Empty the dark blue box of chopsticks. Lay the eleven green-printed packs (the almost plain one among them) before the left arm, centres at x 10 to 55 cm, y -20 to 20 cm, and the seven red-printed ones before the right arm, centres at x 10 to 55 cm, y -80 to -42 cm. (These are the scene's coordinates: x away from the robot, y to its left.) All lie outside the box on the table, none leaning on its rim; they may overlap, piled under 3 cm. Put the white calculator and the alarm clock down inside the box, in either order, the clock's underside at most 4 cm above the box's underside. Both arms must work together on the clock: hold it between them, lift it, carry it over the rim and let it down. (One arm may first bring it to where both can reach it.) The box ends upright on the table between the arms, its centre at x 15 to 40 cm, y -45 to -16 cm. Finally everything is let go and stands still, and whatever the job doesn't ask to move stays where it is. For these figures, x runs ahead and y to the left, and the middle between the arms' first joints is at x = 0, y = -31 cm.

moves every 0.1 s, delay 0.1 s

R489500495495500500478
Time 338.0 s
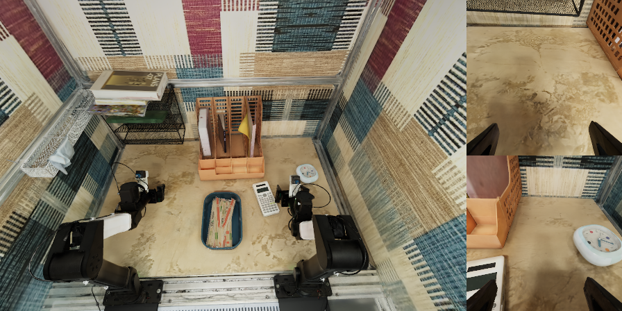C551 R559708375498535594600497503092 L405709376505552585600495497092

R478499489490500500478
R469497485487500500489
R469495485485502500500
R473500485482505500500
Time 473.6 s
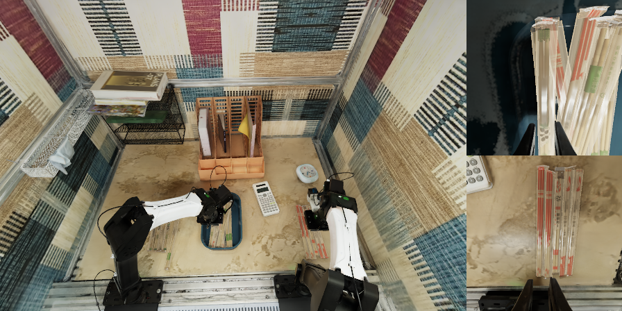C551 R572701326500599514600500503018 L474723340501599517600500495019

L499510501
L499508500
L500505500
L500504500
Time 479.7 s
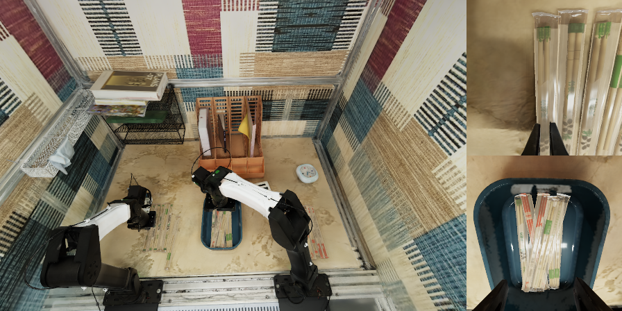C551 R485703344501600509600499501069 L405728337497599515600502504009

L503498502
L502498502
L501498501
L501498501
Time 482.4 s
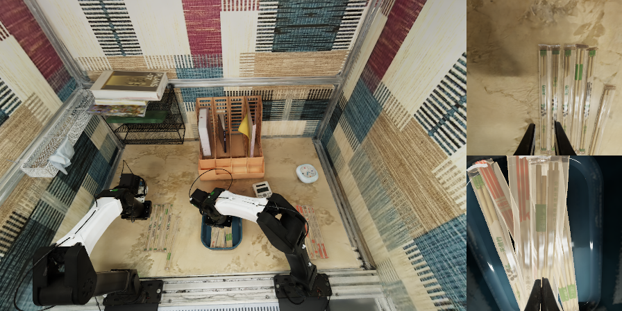C551 R485723336506599512598496483003 L407706341499598520600500503018

R496500509504501502500 L518481489494499500500
R497498508503501501500 L517489491495498500500
R498498506503501501500 L515494493496497501500
R499498506503501500500 L517495496497497501500
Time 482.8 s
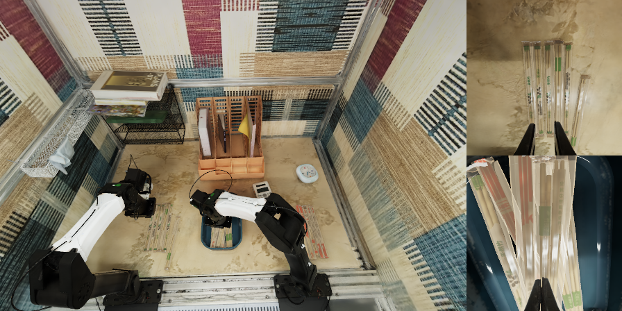C551 R484724337505599514598497483003 L414701338501599517600498501018

R499498506 L511496499498498502500
R499499504 L508497501498497502500
R499499503 L506499501498497502500
R499499502 L507500501498498502500
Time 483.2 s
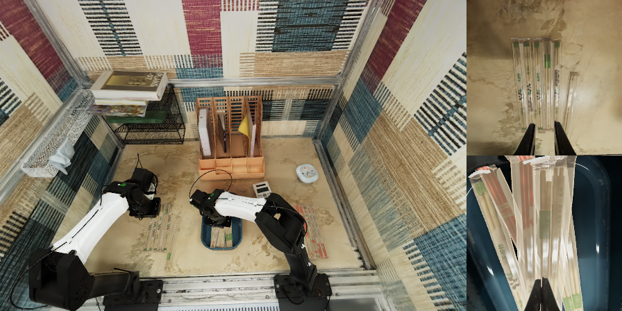C551 R484723337505599515598497482003 L418700338502599517600498502018

R498499502 L507501501498498502500
R498499501 L507501502498498503500
R498499501 L507501502498499503500
R499498501 L506501503498499503500
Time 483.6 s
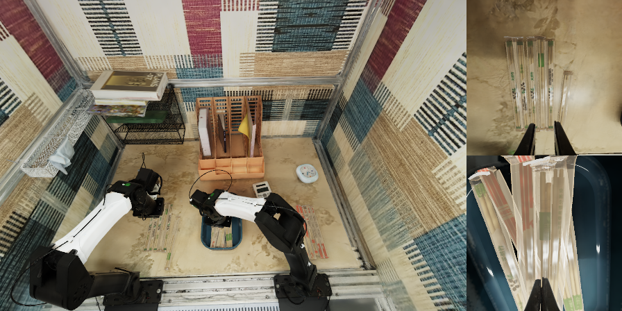C551 R484724338506599516598497482003 L422700338502599516600498502018

R499498501 L502501502498498502500
L500501502499498502500
L498501502
L498501502
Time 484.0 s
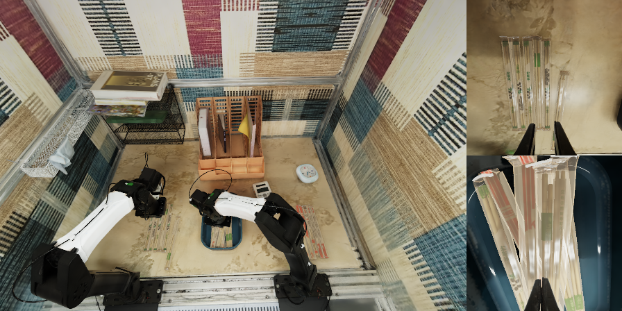C551 R483723338505599516598498482003 L423700338502599516600498503018

L498501502
L498501502
L499501502
hold
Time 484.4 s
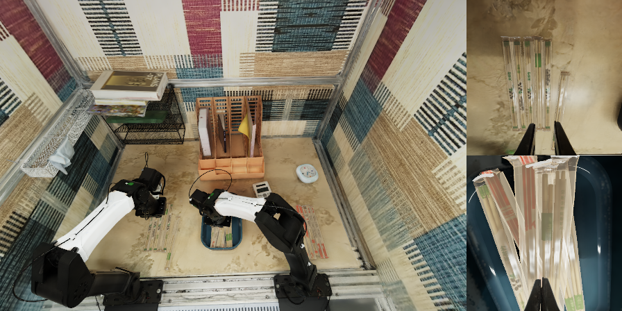C551 R483723338505599516598498482003 L423700338501599515600499503018

hold
hold
hold
hold
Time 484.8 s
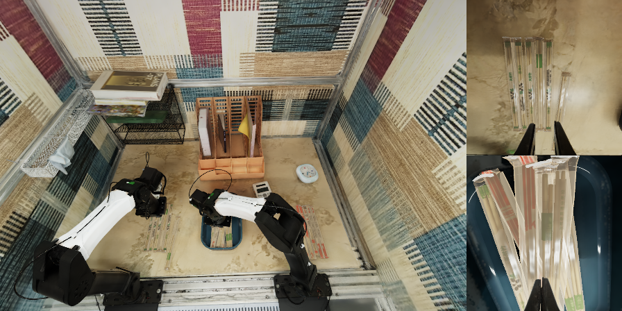C551 R483723338505599516598498482003 L423700338500599515600500504018

hold
R499501500
R497502499
R498505499
R498508500
R499511499
R500513499
R501512498
R502511497
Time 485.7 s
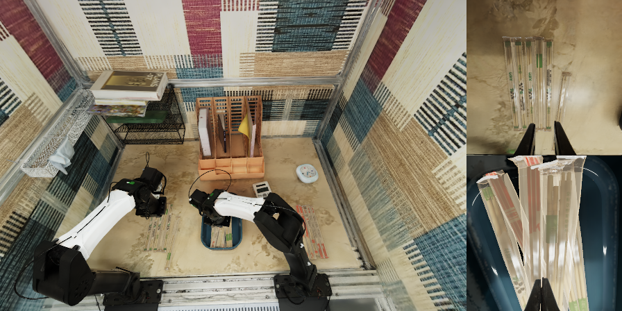C551 R482724339504599517598499482003 L423700338500599515600500504018

R503511496
R504510496
R505510495
R505509495
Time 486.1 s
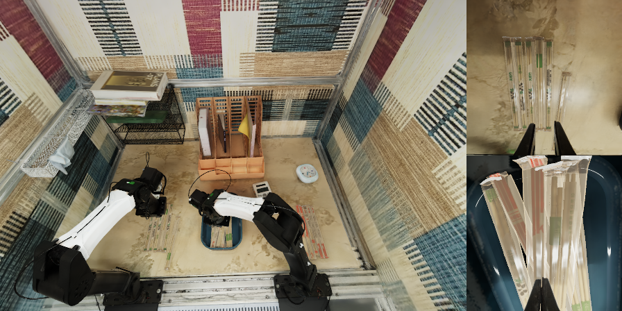C551 R482725339503598517598500482003 L423700338500599515600500504018

R505509495
R504508496
R502505497
R502505498
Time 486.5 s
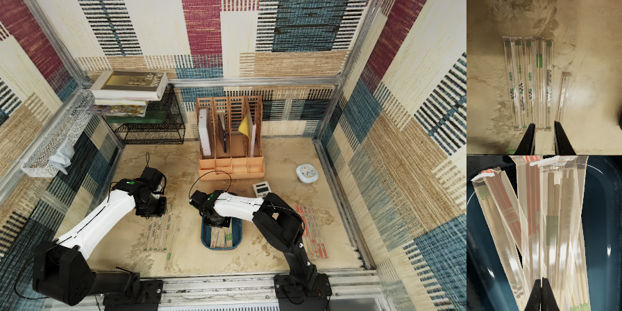C551 R482726339504599517598499482003 L423700338500599515600500504018

R502504498
R502505498499500499505
R502505498499500499505
R502505498499500500506
R501505498499500500505
R500505498499500500506
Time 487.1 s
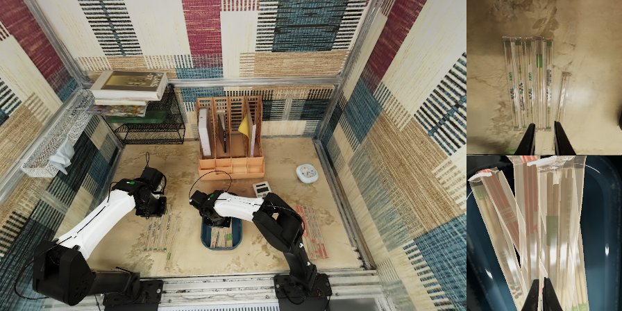C551 R483726338505598517598498482009 L423700338500599515600500504018

R499506498
R499506498
R498505498
R498506498
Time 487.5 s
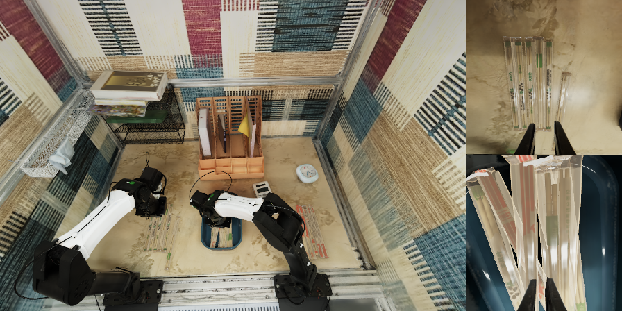C551 R484726338506598517598497482012 L423700338500599515600500504018

R498506498
R498491498
R498476499
R498477499
R496478499
R493484500500500503506
R491487501500500503506
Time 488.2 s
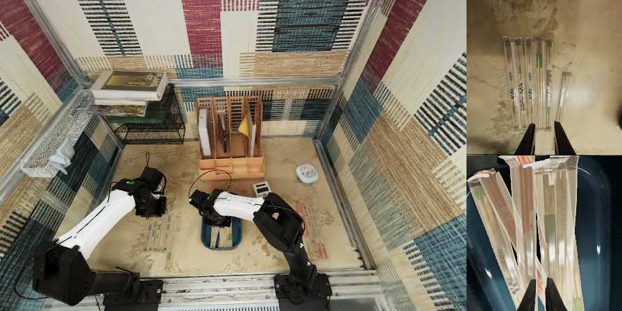C551 R484724338507598516598496482015 L423700338500599515600500504018

R487488502500500504500
R485491502500500504500
R486494501
R489494500
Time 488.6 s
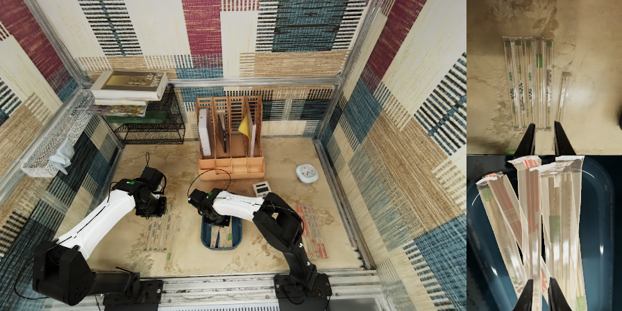C551 R482724338506599516598497482018 L423700338500599515600500504018

R490492501
R491489502501500503500
R491489502501500503500
R491490501500500503500
R492490501500500503500
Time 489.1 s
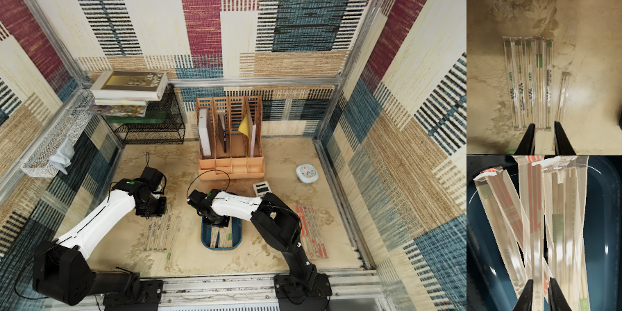C551 R482724338506599516598497481018 L423700338500599515600500504018

R493491501
R497495499
R500497498
R500498499
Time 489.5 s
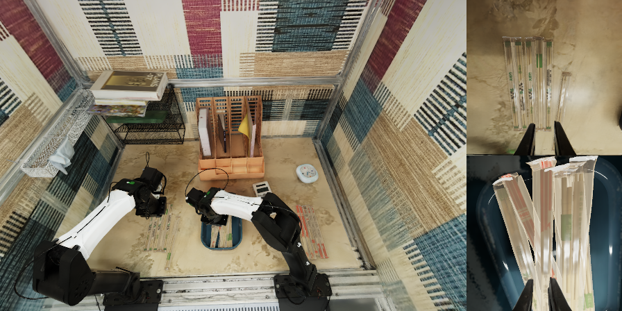C551 R480723339504599516598499481018 L423700338500599515600500504018

R501499500
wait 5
R501500500
R503501499
R502501499
R503501499
R503504499
R503507499
R503508499
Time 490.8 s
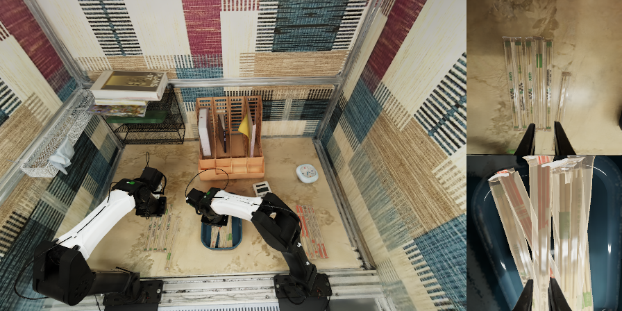C551 R480723338505599515598498482018 L423700338500599515600500504018

R502509500
R501511500
R502512500
R502511500
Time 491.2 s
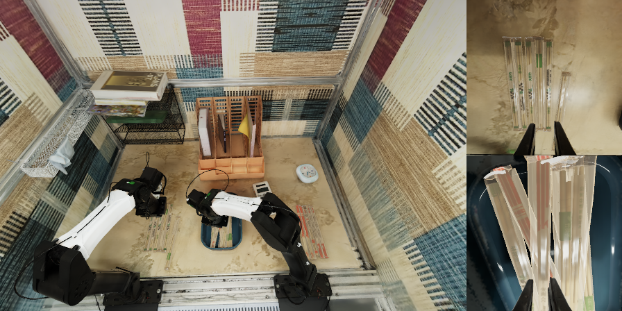C551 R480724338504599515598499481018 L423700338500599515600500504018

R502509500
R502508500
R503508499
R503508499
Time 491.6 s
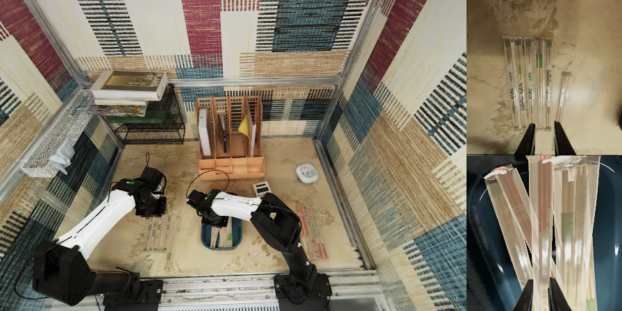C551 R480725338504599516598499481018 L423700338500599515600500504018

R504508499
R503507499
R502506499
R501504500
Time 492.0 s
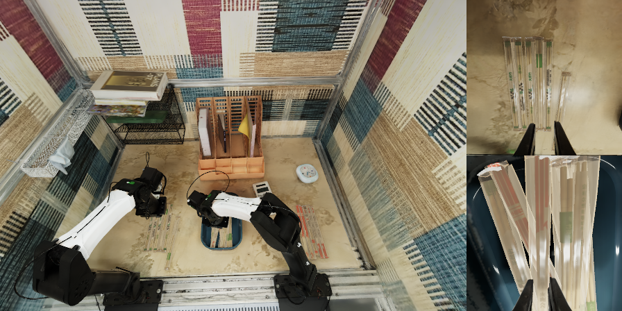C551 R481726338504599515598499481018 L423700338500599515600500504018

R501503500
hold
hold
hold
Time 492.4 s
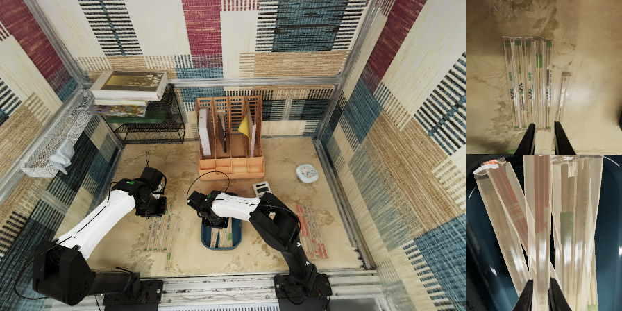C551 R481727338504599515598499481018 L423700338500599515600500504018

R501500500501500500482
R501500500501500500482
R501500500501500500492
R501500500501500500492
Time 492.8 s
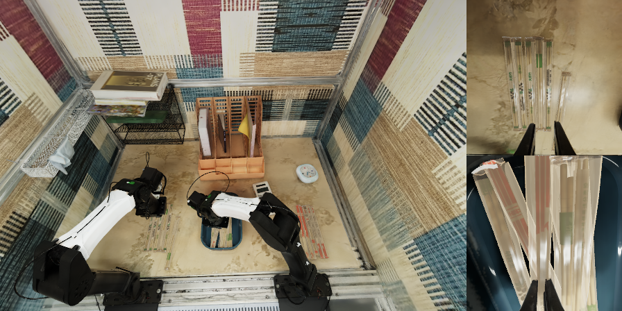C551 R481727338505599515598498481008 L423700338500599515600500504018

R501500500501500500492
R501485500
R501470500
R500455501
R498455502
R500447502502500502492 L508500500499500500540
R505443499 L516500501499500500540
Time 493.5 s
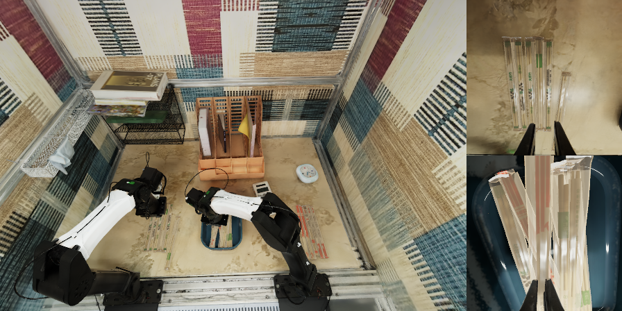C551 R480721338506599515598497482008 L423700338500599515600500503027

R507437499 L522500502499500500534
R506448499 L515500501500499500513
R517457498 L517500501500498501507
R528466496 L523501502500497501500
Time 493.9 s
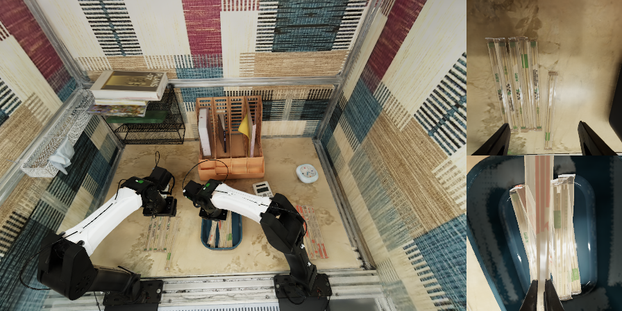C551 R480709339505599515598498481008 L430700339501599514600499501069

R536471495 L532501503
R541473496 L533501503500497501500
R540477496 L531501504500496502500
R539480496501498502492 L531500505500496502500
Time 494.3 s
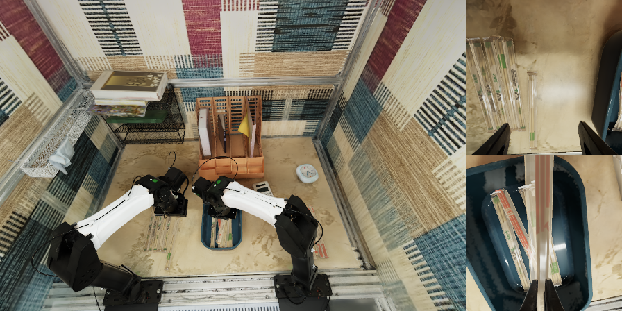C551 R490704338506599515598497480008 L441701339502599512600498499069

R538484496501497502492 L530501505500496502500
R537487497502496502492 L530502503500496502500
R534489497502495503492 L529502502500496503500
R533491498502494503492 L529502502500496503500
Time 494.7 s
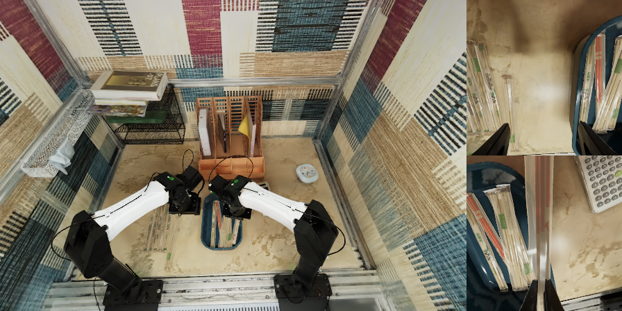C551 R504702336507599514598495480008 L454701340503599512600497498069

R532492499502494504492 L529502503500496503500
R531493500503494504492 L529502503500496503500
R531494499503494504492 L529502503499496503500
R530494499503493504492 L529503502499497503500
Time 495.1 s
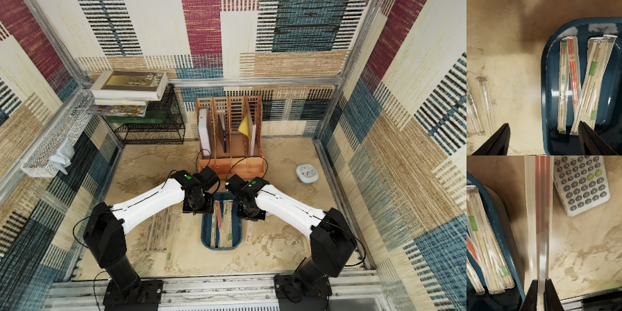C551 R517703335507599513598495482008 L466702341503599511600497499069

R531494500503493503492 L528503502499497504500
R531495500503493503492 L527504501499497504500
R531495500503493503492 L528504501499497504500
R530496499503493503492 L527504501499497504500
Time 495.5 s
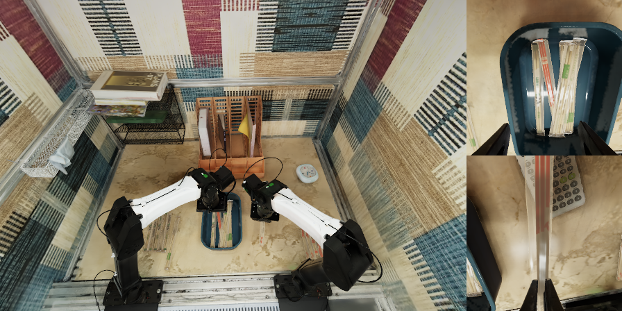C551 R529704335506599513599496484008 L479702343503599511600497499069

R530496500503492503492 L515504501499497504500
R530496500504492503492 L502504500499497504500
R530496500504492503492 L491503499499497505500
R530496500504491503492 L491502499500498505500
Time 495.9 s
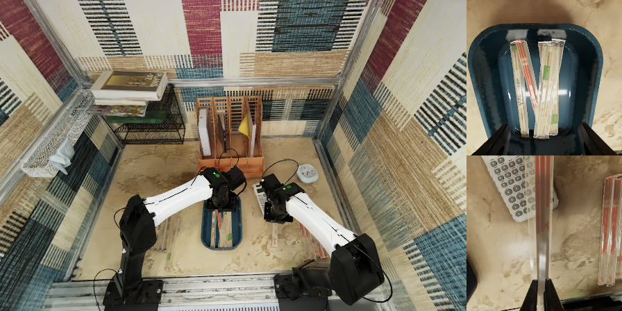C551 R541706334505599512599496486008 L486702343503599510600497500069

R530497501504491503492 L492502501500498504500
R530497501503491503492 L493502502500499504500
R529498501504490503492 L494502502500499503500
R529497501504490502492 L496502501
